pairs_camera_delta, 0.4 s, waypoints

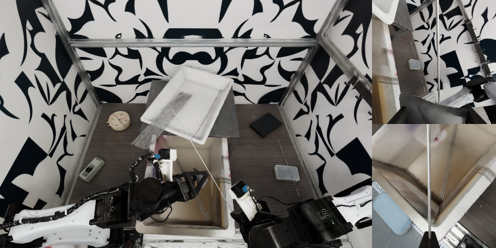R 145 270 577, -50 17 85, 76 -40 52, 2. L 36 155 575, 81 -28 52, 44 -30 -85, 61. Camera 903, 1 -61 -79

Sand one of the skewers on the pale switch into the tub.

R: position x=+0 y=+1 z=+1 rotation rx=-0.3 ry=+0.1 rz=+0.2 grip=-2 | L: position x=+32 y=-14 z=+13 rotation rx=+0.8 ry=+0.7 rz=-2.8 grip=-4
